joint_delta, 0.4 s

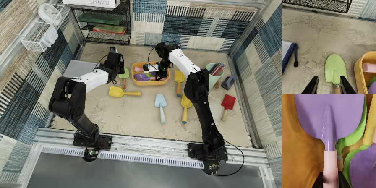R joints 30 147 140 -78 -14 -66, 427 -19 42, -6 24 -97, 99 10 -3, 23. L joints -15 88 53 -4 -15 -17, 427 232 129, 78 6 -63, 13 -99 7, 35. Camera -182 46 845, 51 3 -86, 9 -100 2

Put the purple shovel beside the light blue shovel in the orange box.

R497490493500516501477 L500500500499500500501
